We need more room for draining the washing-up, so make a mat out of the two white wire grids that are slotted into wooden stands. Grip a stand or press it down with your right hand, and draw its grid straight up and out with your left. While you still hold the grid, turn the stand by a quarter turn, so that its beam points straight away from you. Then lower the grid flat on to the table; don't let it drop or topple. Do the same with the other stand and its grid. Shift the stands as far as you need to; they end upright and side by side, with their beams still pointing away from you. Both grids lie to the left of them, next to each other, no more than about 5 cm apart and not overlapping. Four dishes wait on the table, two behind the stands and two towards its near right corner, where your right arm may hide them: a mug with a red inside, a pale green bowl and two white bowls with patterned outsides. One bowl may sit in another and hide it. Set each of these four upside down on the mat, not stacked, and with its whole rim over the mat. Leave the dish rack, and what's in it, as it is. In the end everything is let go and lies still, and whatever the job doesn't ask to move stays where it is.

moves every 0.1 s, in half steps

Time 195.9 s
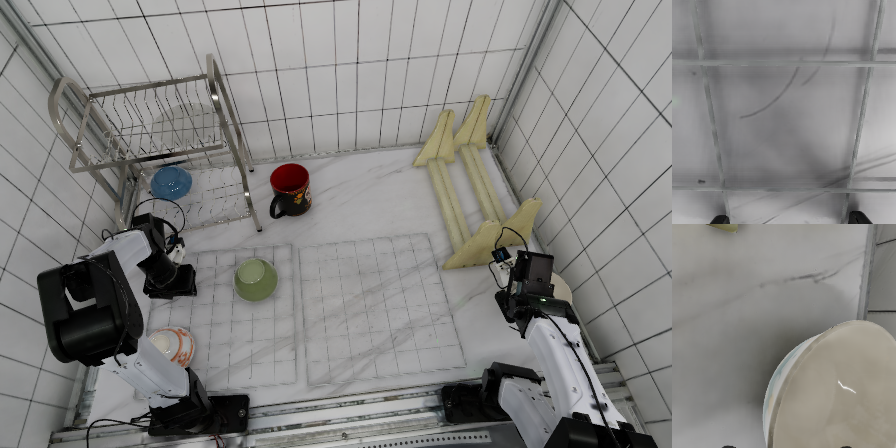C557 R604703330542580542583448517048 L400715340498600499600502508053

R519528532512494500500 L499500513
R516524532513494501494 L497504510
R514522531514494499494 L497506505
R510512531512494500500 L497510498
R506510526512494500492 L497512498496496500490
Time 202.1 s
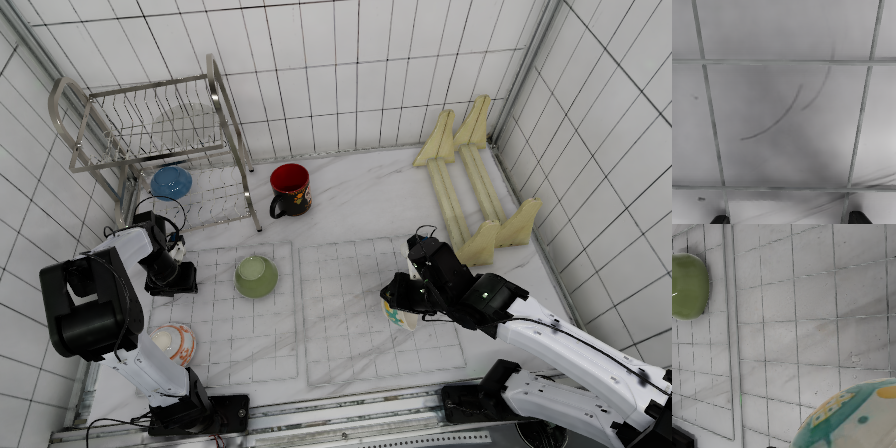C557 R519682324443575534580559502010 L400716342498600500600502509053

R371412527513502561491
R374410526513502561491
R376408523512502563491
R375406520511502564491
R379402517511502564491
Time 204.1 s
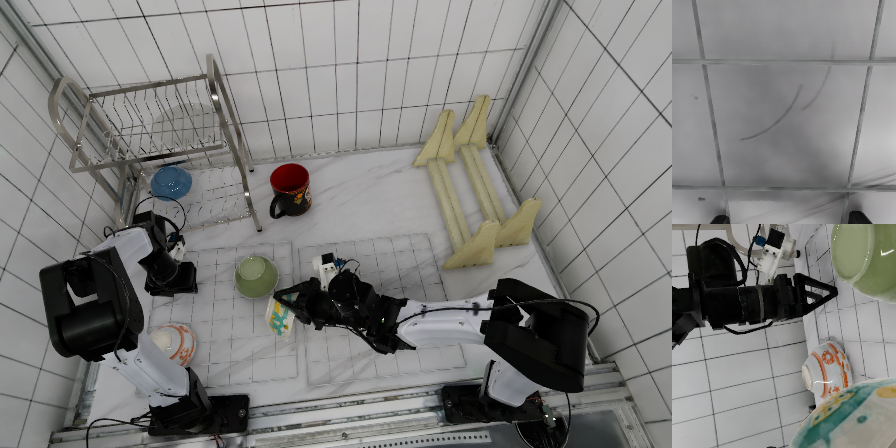C557 R464678322408526531522596485010 L400716342498600500600502509053

R409386498511502569491
R411394494508502570491
R416390497509504572491
R414388501508504574491
R420406495508502570491
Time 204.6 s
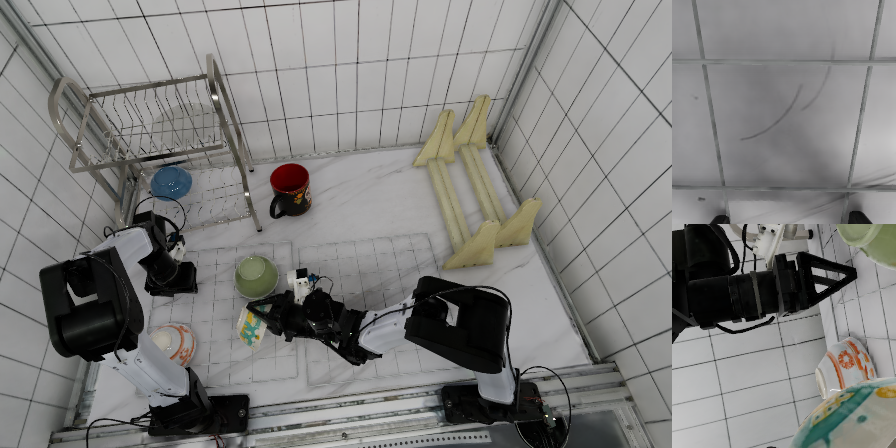C557 R449687320406515530509598480010 L400716342498600500600502509053

R431418492508502565491
R451418497510502559491
R468418500513502554491
R482418503512504546491
R486434504513504542491
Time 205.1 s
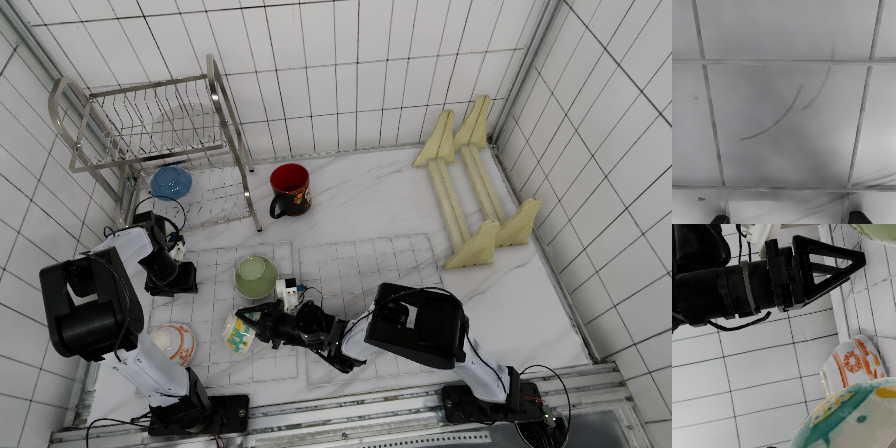C557 R443691319404504529498598479010 L400716342498600500600502509053

R488446505511504537491
R489458503511504532491
R488470500508502526491
R489478498508500523491
R490484497506500517491
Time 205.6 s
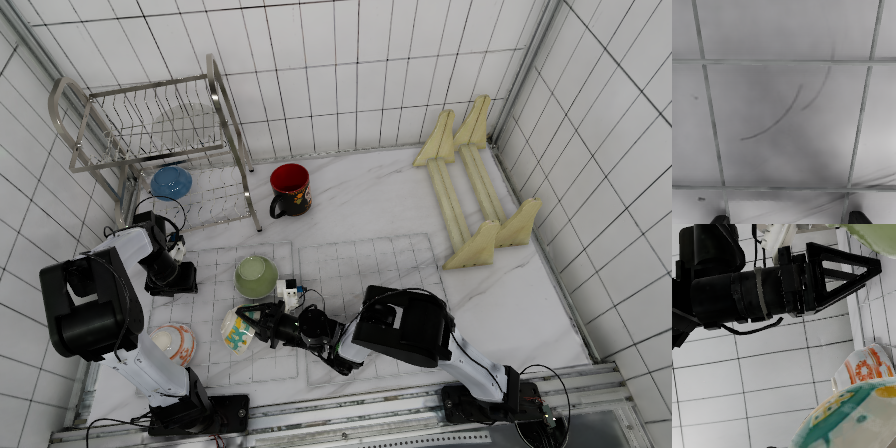C557 R442692320405496532489598481010 L400716342498600500600502509053

R490488497505500515491
R491494495504498509491
R490500494503498506491
R491506495
R491508495
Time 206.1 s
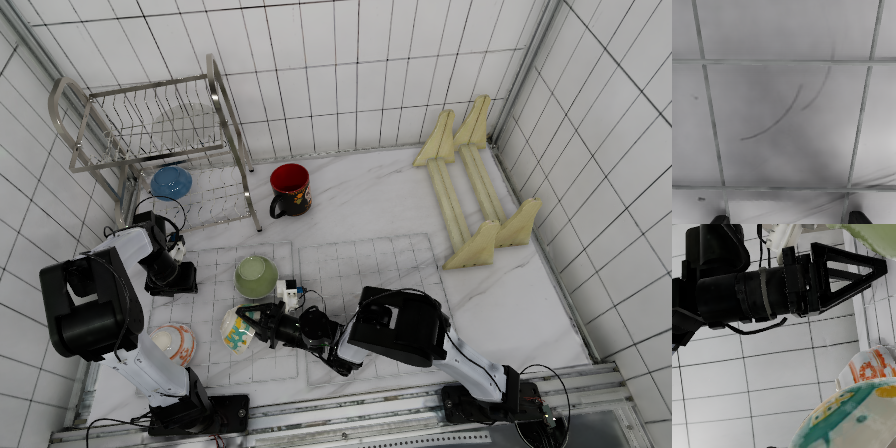C557 R442692320405493532487597482010 L400716342498600500600502509053

R491510495502498501491
R491514495
R491514495
R491514495
R491514495
R492514493
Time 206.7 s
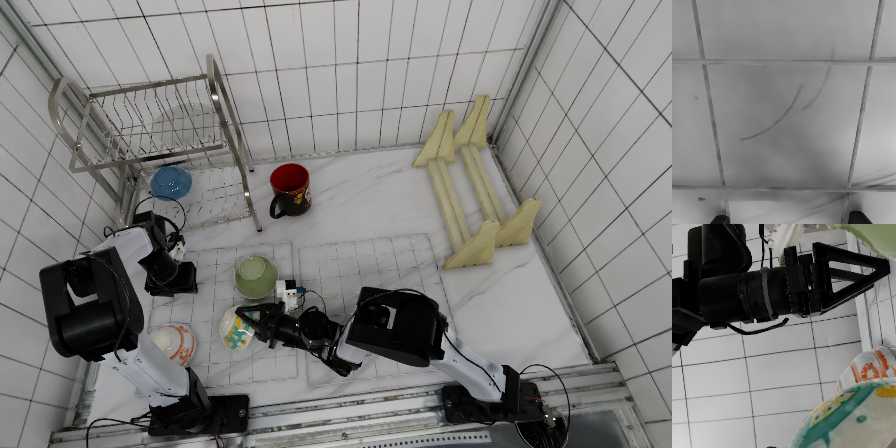C557 R442692320406492532485597482010 L400716342498600500600502509053

R494512494
R497512494
R497512494
R497512494
R497512494
